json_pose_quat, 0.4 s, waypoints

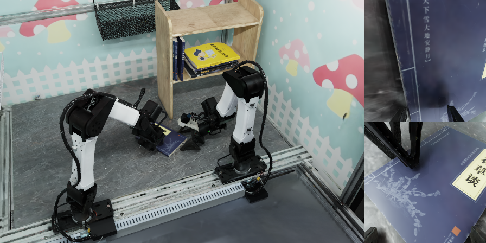R 232 -146 14, 23 82 -53, 97 -25 3, 92. L 228 -38 22, 20 -40 -90, 43 -79 44, 38. Camera -726 236 1018, 70 -28 -66, -36 -93 1
{"right": {"position": [0.232, -0.146, 0.014], "rotation": [0.286, -0.687, -0.542, -0.390], "gripper": 0.092}, "left": {"position": [0.228, -0.038, 0.022], "rotation": [0.222, 0.944, 0.240, 0.049], "gripper": 0.038}}

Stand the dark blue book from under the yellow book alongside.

{"right": {"position": [0.226, -0.140, 0.015], "rotation": [0.317, -0.671, -0.547, -0.387]}, "left": {"position": [0.239, -0.056, 0.048], "rotation": [0.247, 0.935, 0.247, 0.063], "gripper": 0.039}}
